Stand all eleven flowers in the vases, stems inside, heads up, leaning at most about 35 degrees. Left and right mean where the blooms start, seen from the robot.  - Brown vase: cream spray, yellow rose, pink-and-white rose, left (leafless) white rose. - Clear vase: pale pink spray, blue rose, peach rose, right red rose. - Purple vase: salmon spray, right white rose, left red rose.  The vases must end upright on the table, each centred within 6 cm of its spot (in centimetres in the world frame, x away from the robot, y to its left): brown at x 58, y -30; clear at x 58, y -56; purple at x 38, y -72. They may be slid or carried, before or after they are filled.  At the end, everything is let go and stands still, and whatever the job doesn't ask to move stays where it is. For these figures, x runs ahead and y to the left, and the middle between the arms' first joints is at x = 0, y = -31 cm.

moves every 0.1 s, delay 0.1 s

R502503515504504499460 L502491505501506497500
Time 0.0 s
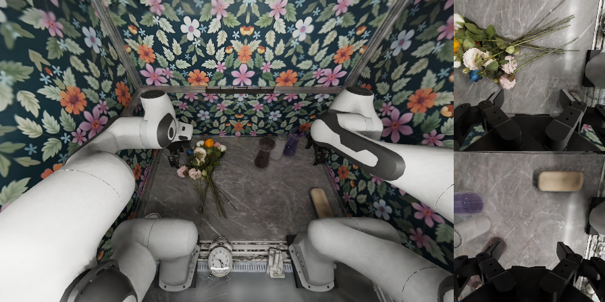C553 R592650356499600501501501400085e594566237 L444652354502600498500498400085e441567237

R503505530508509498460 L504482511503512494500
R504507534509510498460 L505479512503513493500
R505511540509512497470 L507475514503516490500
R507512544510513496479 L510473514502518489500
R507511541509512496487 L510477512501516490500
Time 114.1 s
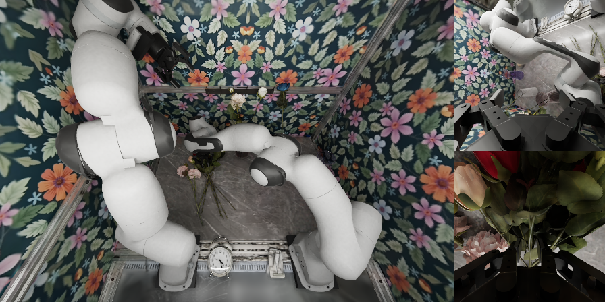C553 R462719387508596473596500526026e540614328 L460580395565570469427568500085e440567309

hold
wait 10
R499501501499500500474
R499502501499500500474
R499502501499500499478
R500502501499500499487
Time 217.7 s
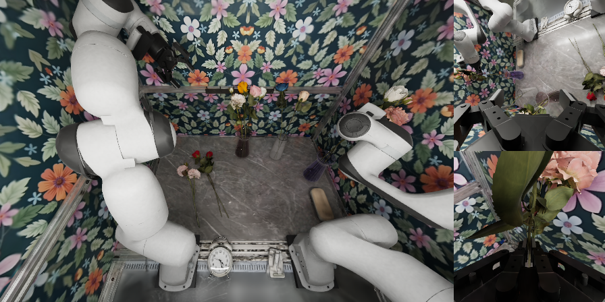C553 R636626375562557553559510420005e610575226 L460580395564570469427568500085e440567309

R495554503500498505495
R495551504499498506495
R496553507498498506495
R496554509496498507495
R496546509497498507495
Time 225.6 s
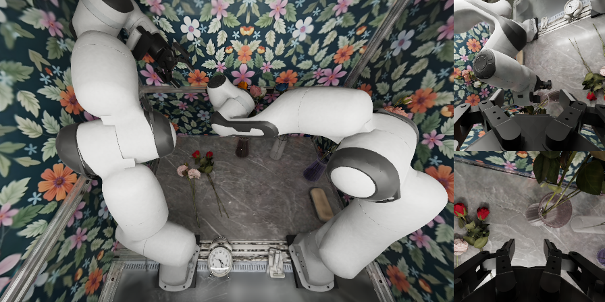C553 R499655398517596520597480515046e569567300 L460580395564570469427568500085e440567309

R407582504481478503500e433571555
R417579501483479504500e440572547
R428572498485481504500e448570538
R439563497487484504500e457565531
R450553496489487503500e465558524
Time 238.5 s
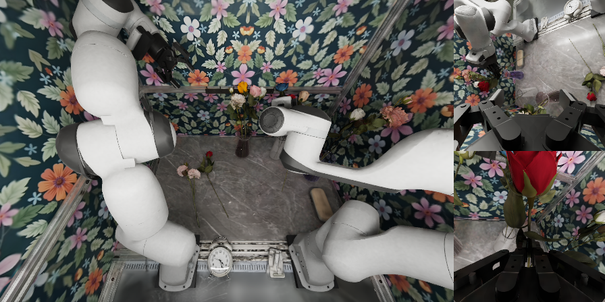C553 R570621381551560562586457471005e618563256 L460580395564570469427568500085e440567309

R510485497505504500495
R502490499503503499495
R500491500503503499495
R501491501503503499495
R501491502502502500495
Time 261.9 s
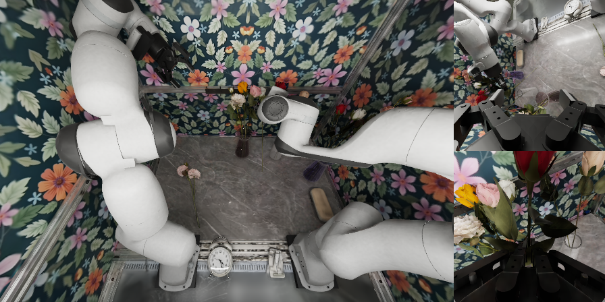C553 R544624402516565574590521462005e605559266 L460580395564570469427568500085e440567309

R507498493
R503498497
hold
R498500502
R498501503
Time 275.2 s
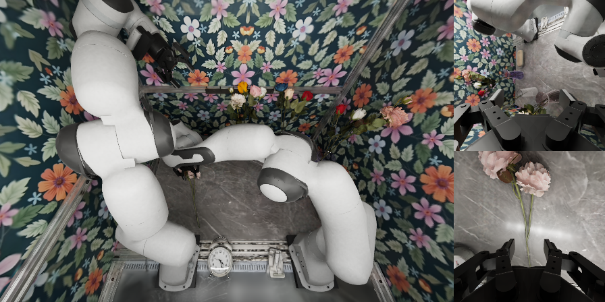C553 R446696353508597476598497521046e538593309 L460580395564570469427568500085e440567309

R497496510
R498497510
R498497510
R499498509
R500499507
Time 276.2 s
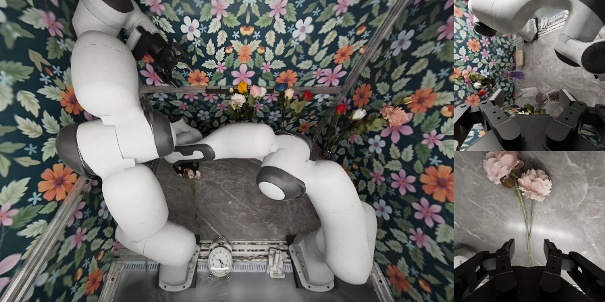C553 R445695356506597475598499522046e538595311 L460580395564570469427568500085e440567309

hold
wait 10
R502515498499501500494
R502530496497501499494
R502535495497501499500
R500543494496501500500
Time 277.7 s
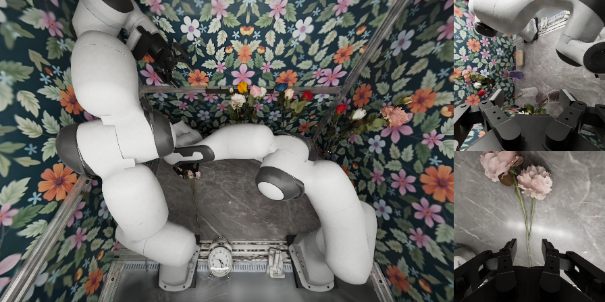C553 R446699354508596473598498522040e537596311 L460580395564570469427568500085e440567309

R498545494496501501500
R495539496497501502500
R494536496498500503500
R493530497498500503500
R492526497498500504500
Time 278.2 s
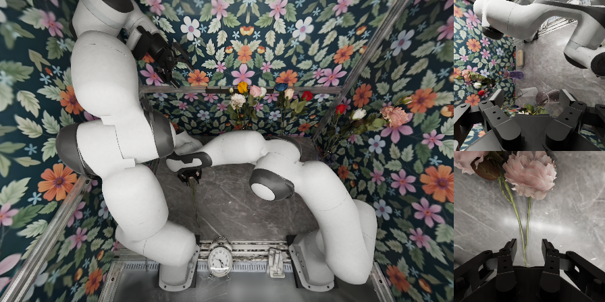C553 R448714352510594469598496520040e534602313 L460580395564570469427568500085e440567309

R491517498499499504500
R491515498500499504500
R491513498500499504500
R491512498500499504500
R491512498500499504500
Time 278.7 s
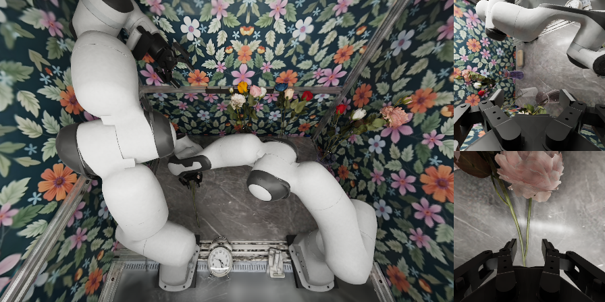C553 R448720350511594467598496520040e533606314 L460580395564570469427568500085e440567309

R492512498500499504500
R492512498500499504500
R492512498500499504500
R492510498500499504500
R492507499501500504500
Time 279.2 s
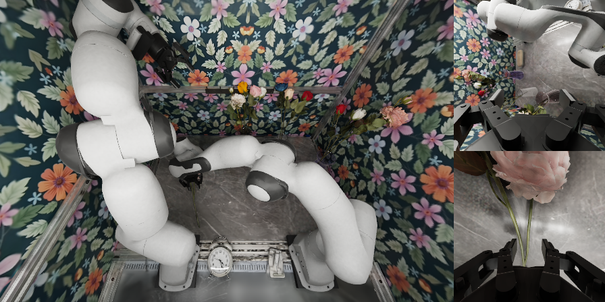C553 R448724349511594467598496520040e532607315 L460580395564570469427568500085e440567309

R492505499501500504500
R492503500501499504500
R493502499500499504500
R493502499500499504500
R495502499500500503500
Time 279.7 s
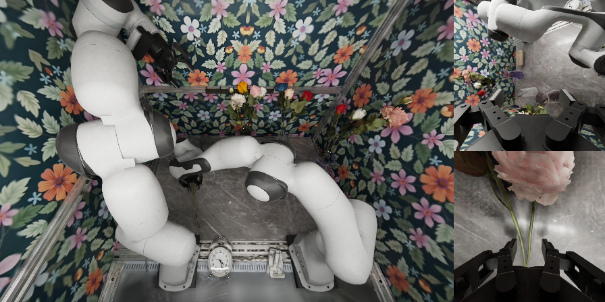C553 R447725349510594467598497520040e532608315 L460580395564570469427568500085e440567309

R497502499
hold
hold
hold
hold
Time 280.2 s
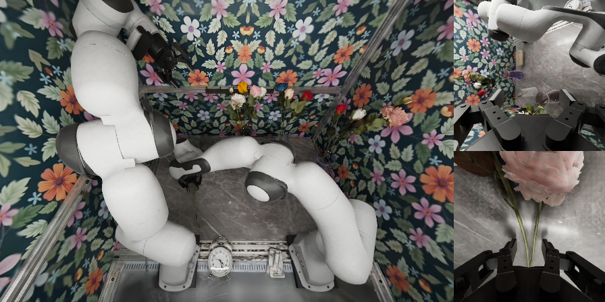C553 R446725349508594468598499520040e532608315 L460580395564570469427568500085e440567309

hold
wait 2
R501499500500500500460
R501500500500500500460
R501500500500500500463
R501500499500500500473
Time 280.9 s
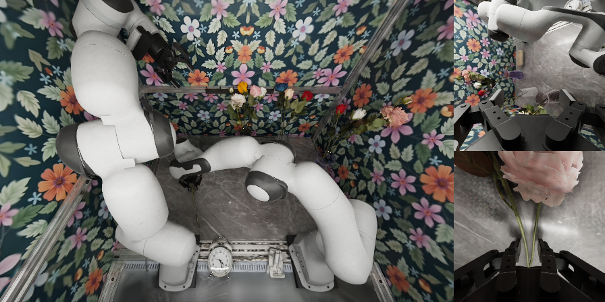C553 R446725349507594467598499520023e532608315 L460580395564570469427568500085e440567309

R501500500500499500481
R501499500500499500482
R501499500500500500482
hold
R501487500504500502490
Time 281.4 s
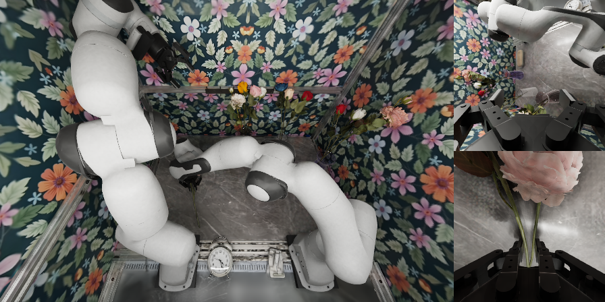C553 R446726349507594467598499520018e532607315 L460580395564570469427568500085e440567309

R501475501508500503490
R510463504512501504490
R520453506515501503490
R540448511518503500490
R556446516519506498490
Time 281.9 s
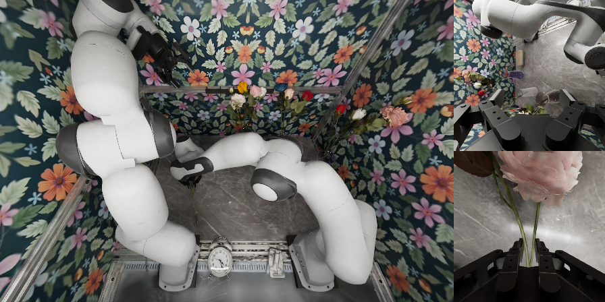C553 R446718351501597476598504520018e536598311 L460580395564570469427568500085e440567309

R567445519519508497490
R573445519519509497490
R574446519519510497490
R573446518519510497490
R570446516519510498490
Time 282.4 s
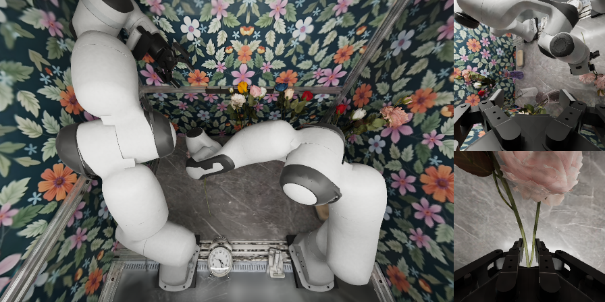C553 R467700360502600497599498513018e550578302 L460580395564570469427568500085e440567309

R568445516518510499490
R567445516518510499490
R566445517518510500490
R565445518518510500490
R564445518518510501490
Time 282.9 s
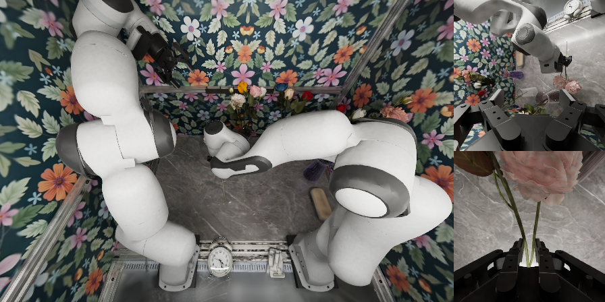C553 R492682368506598518600494502018e569564291 L460580395564570469427568500085e440567309

R563446519518510501490
R563446521518510501490
R564447524519511501490
R566447527519511501490
R567448530519512501490
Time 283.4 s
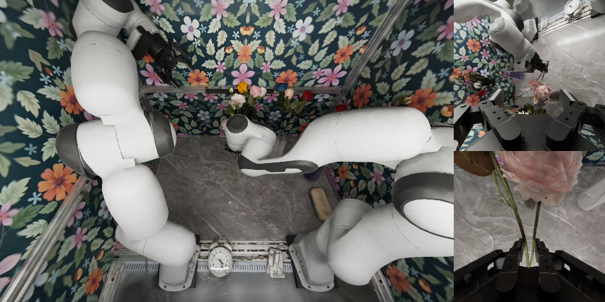C553 R514665376509592538599494491018e589559281 L460580395564570469427568500085e440567309

R567448531519512500490
R568448533520512500490
R568448533520512500490
R550461523515510500490
R531473513509507500490
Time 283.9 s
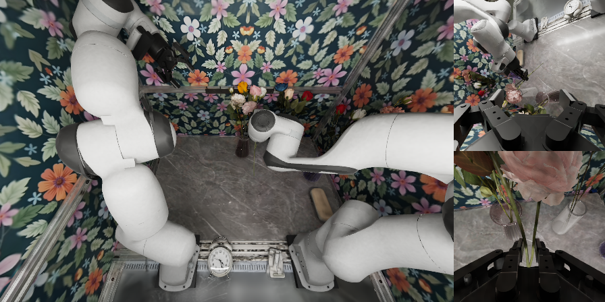C553 R537649387514581556598497480018e603558271 L460580395564570469427568500085e440567309

R515484506505505500490
R507490505504504500490
R506491506503504500490
R505490507503504500490
R505491506503504500490
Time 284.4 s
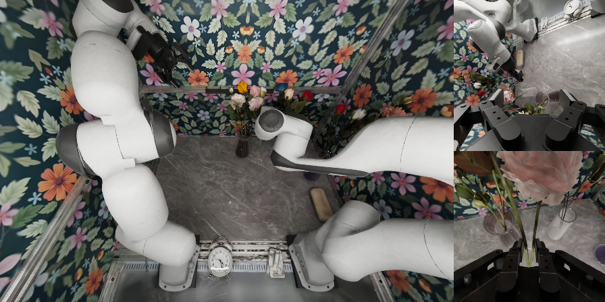C553 R541646388515579559597499478018e607559267 L460580395564570469427568500085e440567309

R504492506502503499490
R503493505
R500496503
R499498502
hold
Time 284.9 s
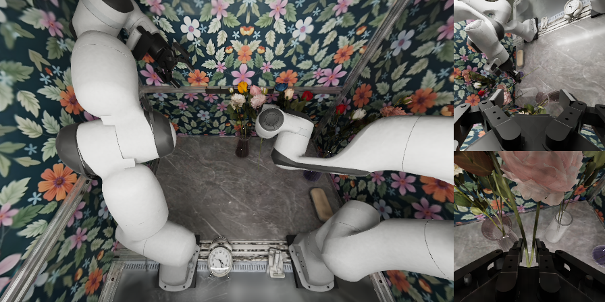C553 R543643389517578561597499474018e607559267 L460580395564570469427568500085e440567309

R499501500
R499502500
hold
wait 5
R518489508506502500490
R537475517512504501490
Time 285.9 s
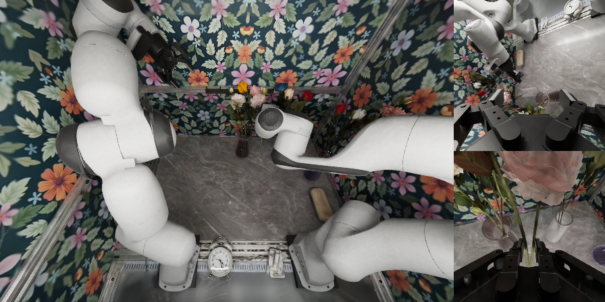C553 R543643389517577561597498475018e607559267 L460580395564570469427568500085e440567309

R553464523517506502490
R562457523520506503490
R564455520521505504490
R562457516521505505490
R560460514520504505490
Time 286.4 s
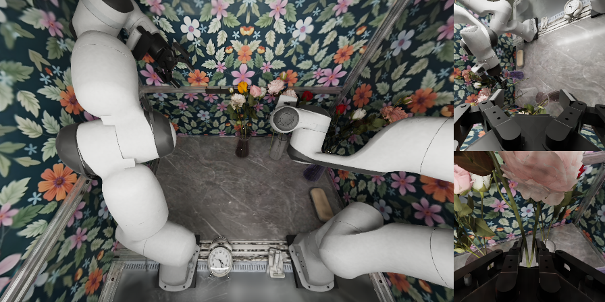C553 R562630401525562574594503466018e611560261 L460580395564570469427568500085e440567309

R558462514520504505490
R549472515517503504490
R542482516514502504490
R527500518508500504490
R516514521505499503490
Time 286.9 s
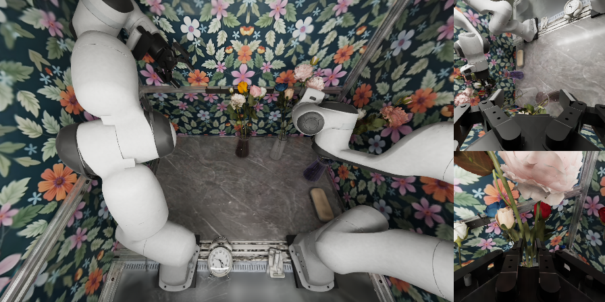C553 R584617408530543585591513461018e612562255 L460580395564570469427568500085e440567309

R506529520502498503490
R501541519500498502490
R498549513499498502490
R497552509498498503490
R496546505498498503490
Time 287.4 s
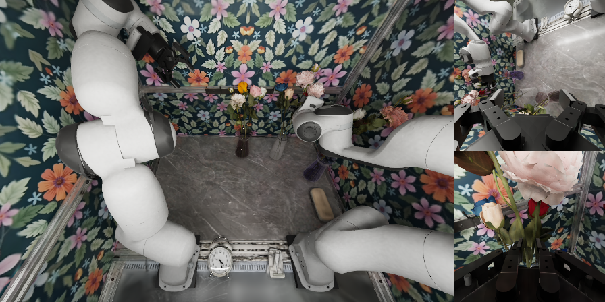C553 R588628414530540587591515461018e609560262 L460580395564570469427568500085e440567309

R496546502498498504490
R496548500498498504490
R496547499498498504490
R496551498498498505490
R497552497498499505490
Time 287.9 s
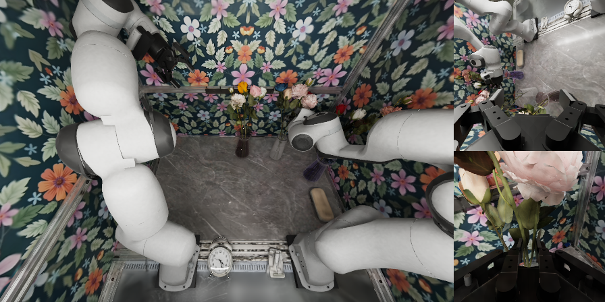C553 R589644415529540587591516462018e604559272 L460580395564570469427568500085e440567309

R497549497498499505490
R498550496498500506490
R499551496498500507490
R499542497498500506490
R499539497498500505490
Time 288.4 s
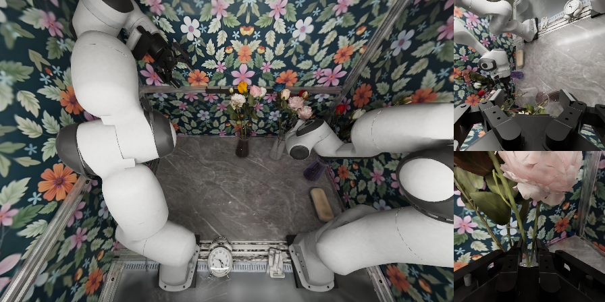C553 R588660415526543587591520463018e599559282 L460580395564570469427568500085e440567309

R498537497498501505490
R498526499499501504517
R498518499499500503517
R498510500499500502517
R499505501500500502509
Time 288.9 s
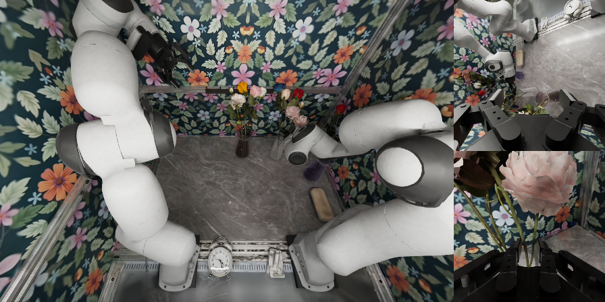C553 R588670415524545586590523463030e595559289 L460580395564570469427568500085e440567309

R500503500
R500503499
R497497485
R493490472
R491485463
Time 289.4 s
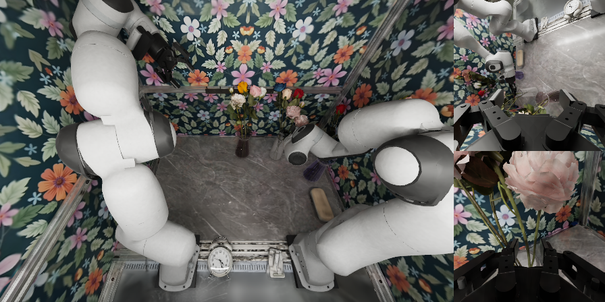C553 R588670415523544586590525463035e595559288 L460580395564570469427568500085e440567309

R487478454499498500511
R485472450500496499511
R486471451500495499508
R483470451501491499500
R481472453501488499500
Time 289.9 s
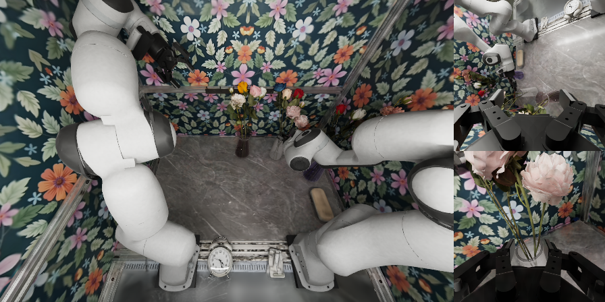C553 R581665404519546587591525467046e603559277 L460580395564570469427568500085e440567309

R481474456500487499500
R486480465500489499500
R488482470500490499500
R490485473500490499500
R490487475499490498500
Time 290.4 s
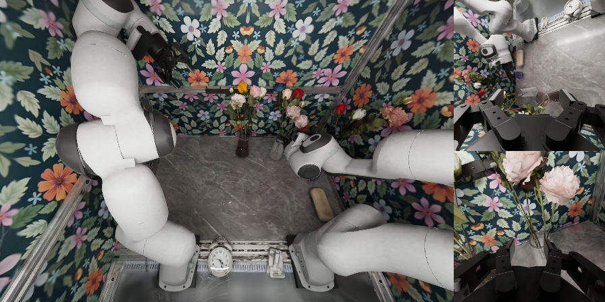C553 R574658394508545589594526479046e611560263 L460580395564570469427568500085e440567309

R491488477500491498500
R493489479500493498500
R494490480500494498500
R495491481500494498500
R496492482500494499500
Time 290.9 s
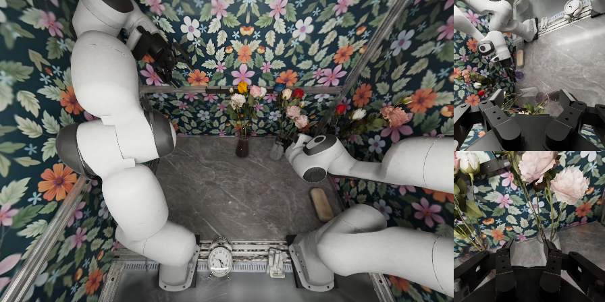C553 R570655390501545589596526486046e615562258 L460580395564570469427568500085e440567309

R496492482500494499500e501506475
R498493484500495498500e499505477
R500494486500496499500
R501496488
R501497489
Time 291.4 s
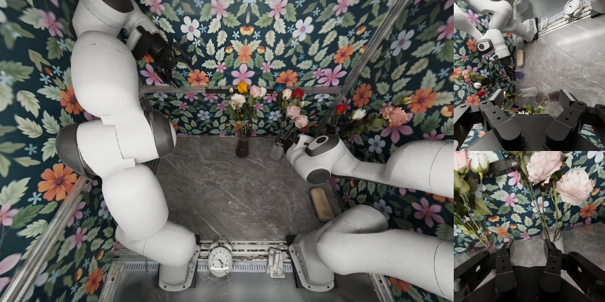C553 R569654388497545589596525491046e615563255 L460580395564570469427568500085e440567309

R501498489
R501498489
R502497491
R502497493
R501498496
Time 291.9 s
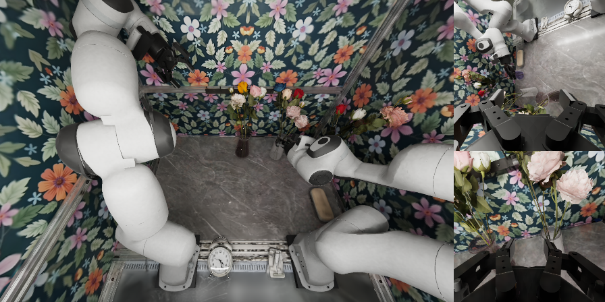C553 R569654386495545589596526492046e615563252 L460580395564570469427568500085e440567309

hold
hold
hold
R500501502
R500501502
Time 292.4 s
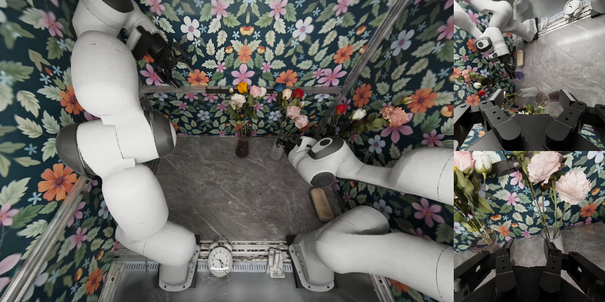C553 R569653384495545589596526493046e616564250 L460580395564570469427568500085e440567309

R500501502
R500501502
R500501502
R500501502
R500501502
R500501502
R500501502
R500501502
R500500502
R500500502
hold
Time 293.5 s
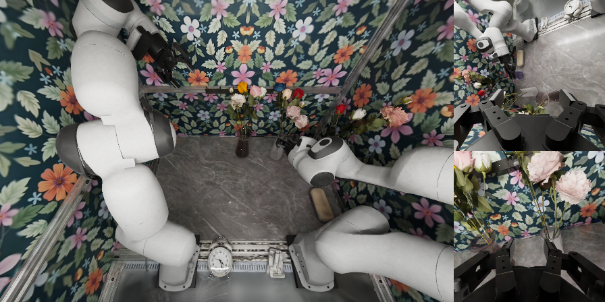C553 R569653385495545589597525493046e616564251 L460580395564570469427568500085e440567309

hold
hold
hold
hold
hold
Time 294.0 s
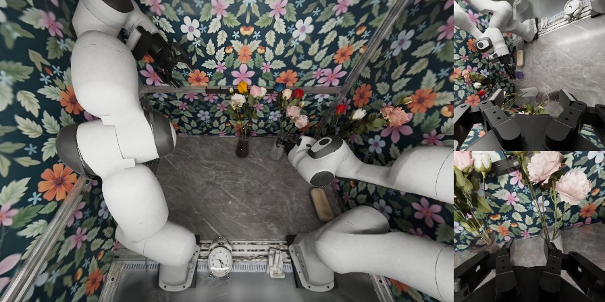C553 R569653385495545589597525492046e615564251 L460580395564570469427568500085e440567309

hold
hold
hold
hold
hold
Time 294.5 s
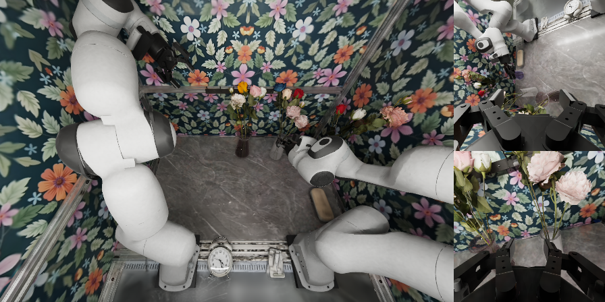C553 R569653385495545589597525492046e615564251 L460580395564570469427568500085e440567309

hold
hold
hold
hold
hold
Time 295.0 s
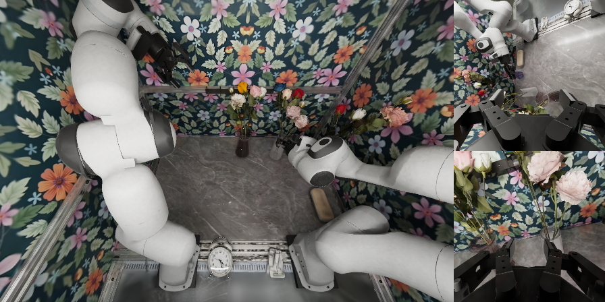C553 R569653385495545589597525493046e615564251 L460580395564570469427568500085e440567309

done
